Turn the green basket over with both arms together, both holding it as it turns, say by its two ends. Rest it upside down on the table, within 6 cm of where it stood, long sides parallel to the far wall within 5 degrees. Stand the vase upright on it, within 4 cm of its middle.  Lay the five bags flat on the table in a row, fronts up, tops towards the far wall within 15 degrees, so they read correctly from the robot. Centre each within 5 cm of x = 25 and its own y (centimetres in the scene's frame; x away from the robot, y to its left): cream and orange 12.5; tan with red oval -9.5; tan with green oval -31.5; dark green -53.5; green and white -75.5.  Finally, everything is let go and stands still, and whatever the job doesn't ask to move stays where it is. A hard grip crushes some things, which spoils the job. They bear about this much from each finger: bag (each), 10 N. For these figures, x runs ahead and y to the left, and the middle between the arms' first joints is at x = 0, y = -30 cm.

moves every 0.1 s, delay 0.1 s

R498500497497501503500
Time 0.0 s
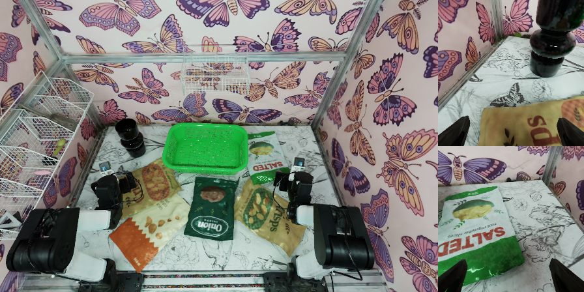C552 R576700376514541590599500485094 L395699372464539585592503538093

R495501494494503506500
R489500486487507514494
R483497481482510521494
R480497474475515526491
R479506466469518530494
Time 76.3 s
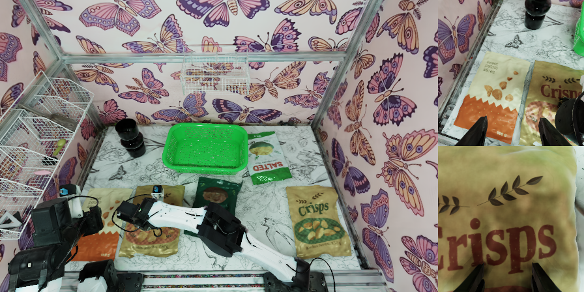C552 R444722339501589546600498502049 L401668319481570569596500527054

R500493496
R500490494
R500478491
R501467488
R507448490497503501512
R509431492497506505512
R526433500493519512506
R548444505489531516500
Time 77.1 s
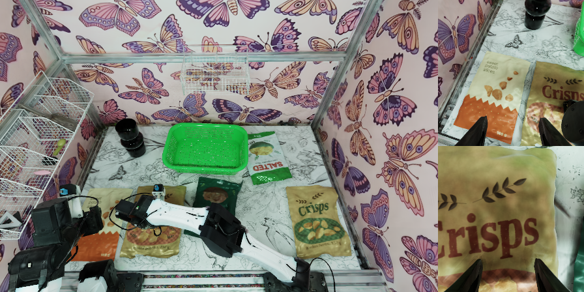C552 R449715336507590542600492498060 L401668319481570569596500527054

R562452509486541520500
R562456517487547523500
R551463516489550524500
R541471513490550523500
R535476510491549522500
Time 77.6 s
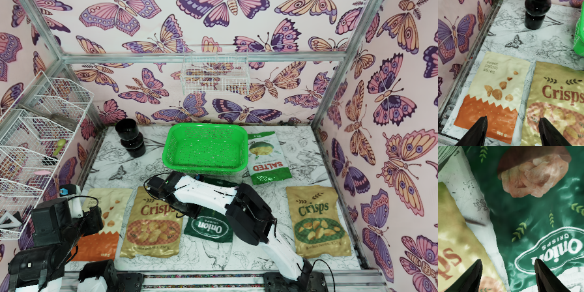C552 R478707339517597519586495450060 L401668319481570569596500527054

R534477510492549521500
R528481511494544519493
R520485511496538518493
R507495509499527516500
R498504508502518514500
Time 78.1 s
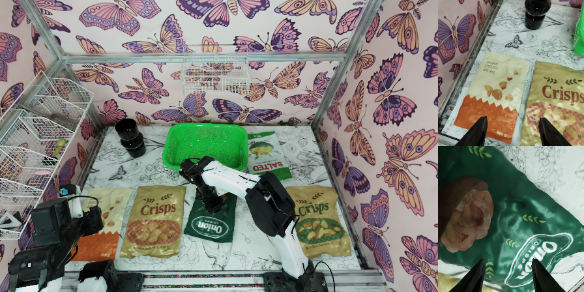C552 R497709341512599497546491412054 L401668319481570569596500527054

R489502508504510513500
R484497511506506512500
R483488513507504511500
R485485513507503510500
R488484511506502509500
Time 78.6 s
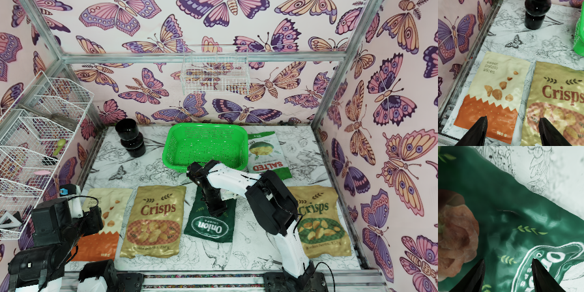C552 R498716341508600494537491408054 L401668319481570569596500527054

R490484509505502508500
R490483509505502508500
R491483509505502507500
R492483508505502507500
R493485507504501506500
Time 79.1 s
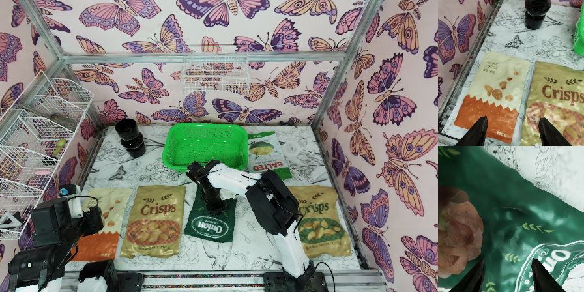C552 R496715342505600495536494407054 L401668319481570569596500527054

R495489505503500504500
R497496502
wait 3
R501504499500502500500
R503507498500504500500
R506511497500505499500
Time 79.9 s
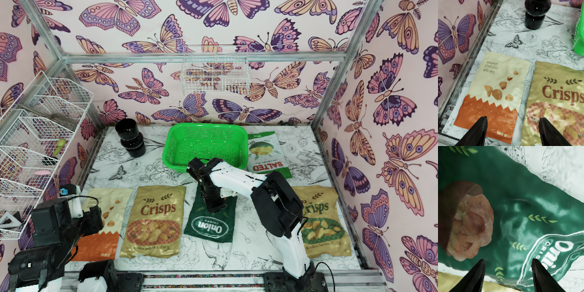C552 R495712343500600499535499406054 L401668319481570569596500527054

R508513495499506499500
R507513497500505499500
R504513499500503500500
R503510500
R502510500
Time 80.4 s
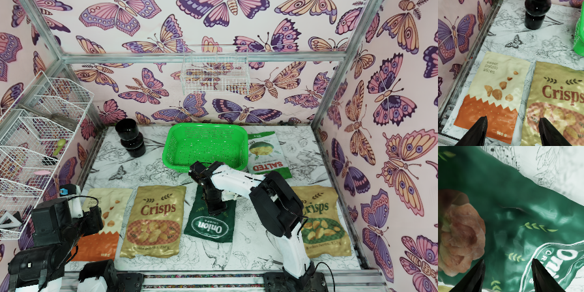C552 R496716342500600499531499405054 L401668319481570569596500527054

R503511499
R504512498
R504514497
R505515497
R504515497
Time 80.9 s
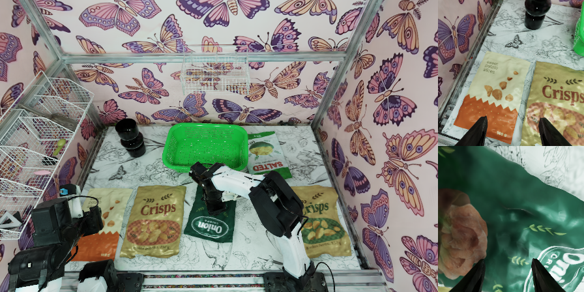C552 R496717343499600500531501405054 L401668319481570569596500527054

R505514497498501498500
R505513496498501498500
R506513496498501497500
R506512495497501497500
R506511496497501497500
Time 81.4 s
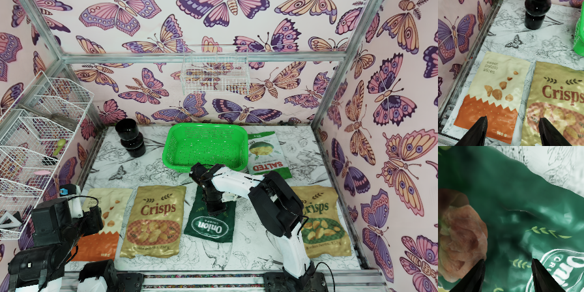C552 R495718343498600501530502405054 L401668319481570569596500527054

R506511496497500497500
R506510496498500497500
R504509496498500498500
R502504498
hold
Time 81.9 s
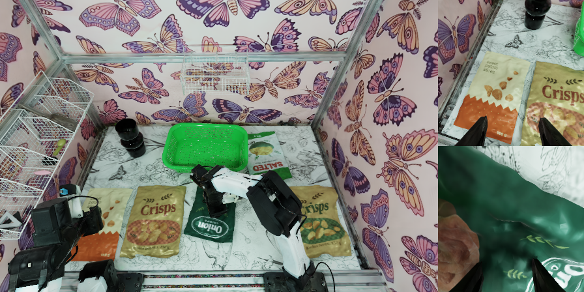C552 R497721342500600499530499405054 L401668319481570569596500527054

hold
hold
R500500500500500500488
R500500500500500500488
R500500500500500500493
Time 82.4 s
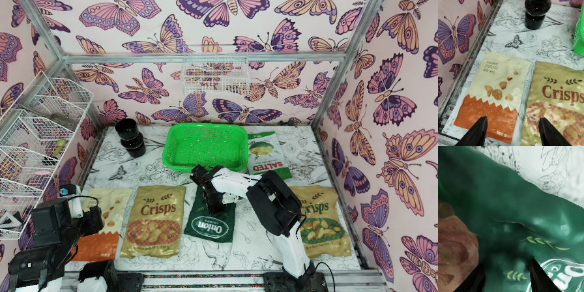C552 R497721342500600499530499405046 L401668319481570569596500527054

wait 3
R500497498
R500495495
R499488491
R500481488499498500500
R500481489
R500482491
R498484493
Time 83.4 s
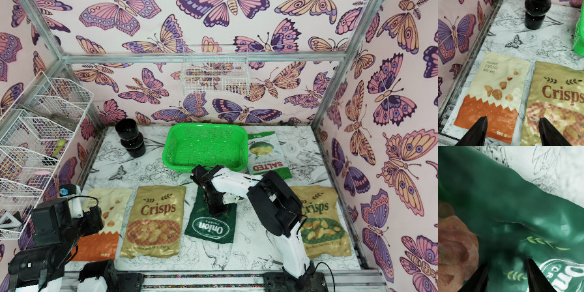C552 R498720341502600497530497405043 L401668319481570569596500527054

R497486495
R496486496502499502500
R496488497
R498492498
R500498499
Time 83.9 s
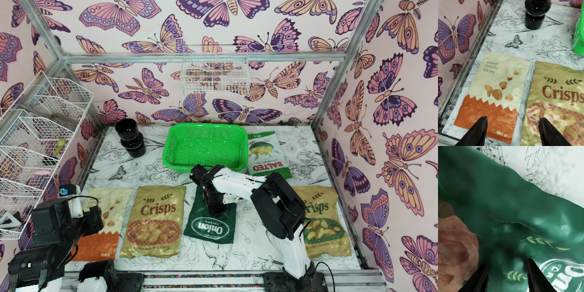C552 R497717340500600498531498405043 L401668319481570569596500527054

hold
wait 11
R501494499500497500500
R502487499500494499500
R508487498501479499500
R512487499501465500500
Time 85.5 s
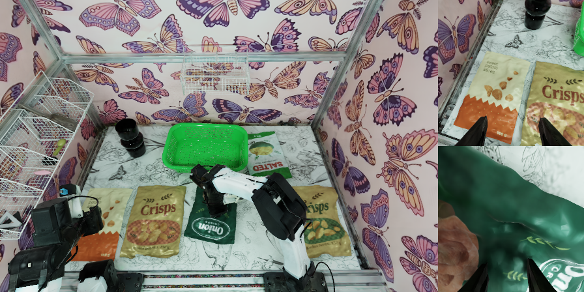C552 R498716339501600497534497406043 L401668319481570569596500527054

R515488501502453501500
R519492501501447501500
R521495503501444500500
R521496505501443501500
R519495505502441502500
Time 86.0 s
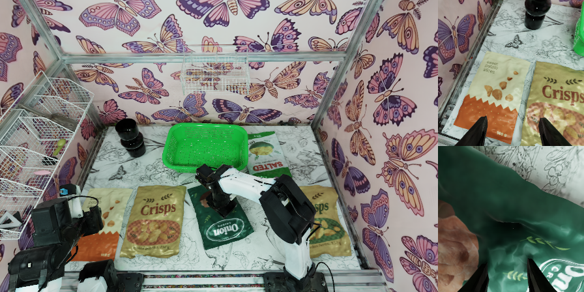C552 R504714337502600497577497437043 L401668319481570569596500527054

R517494505502441502500
R516494506502440503500
R516495507502440503500
R517496507502441503500
R516495507503441503500
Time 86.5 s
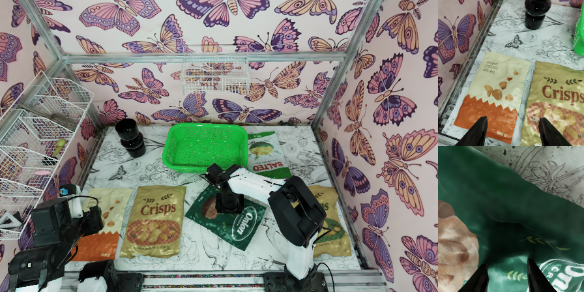C552 R513714337502600495600498507043 L401668319481570569596500527054

R517495507503440503500
R518495507503440503500
R521495508503440503500
R523496508503440503500
R526496508503440503500
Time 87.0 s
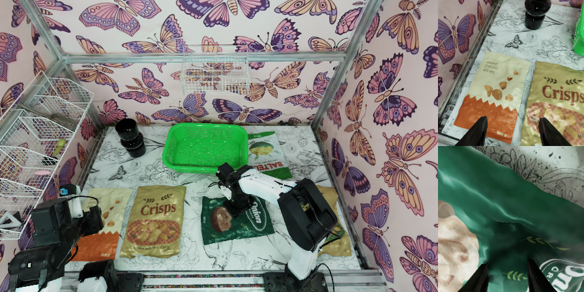C552 R522714337502600496572502569043 L401668319481570569596500527054

R527496509503440503500
R528496509503440503500
R529497509503439502500
R530497507502439502500
R530497506502438502500
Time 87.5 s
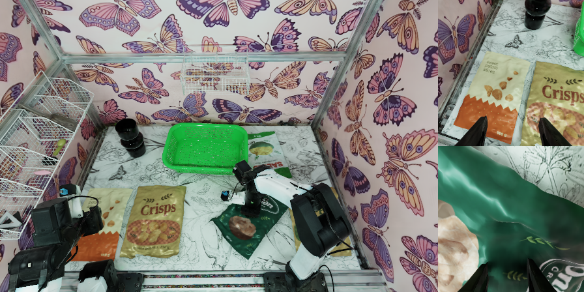C552 R533714338502600497520503598043 L401668319481570569596500527054

R529499506502440502500
R528501506502442502500
R519513505502457502500
R510524505502471501500
R502523505502483501500
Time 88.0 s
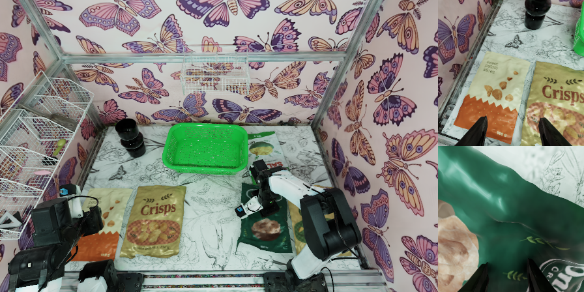C552 R544716339501600497460503592043 L401668319481570569596500527054

R500519507502490501500
R499511508502495501500
R500506506502497501500
R501505503501498501507
R501504502500499500507
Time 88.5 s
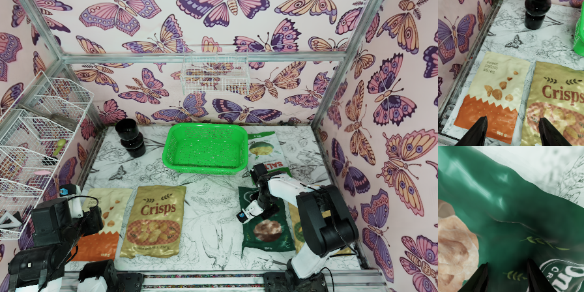C552 R543721340500600499451501587044 L401668319481570569596500527054

R502503501499499500505
R501502502
R501502502
R501501502
R500499502
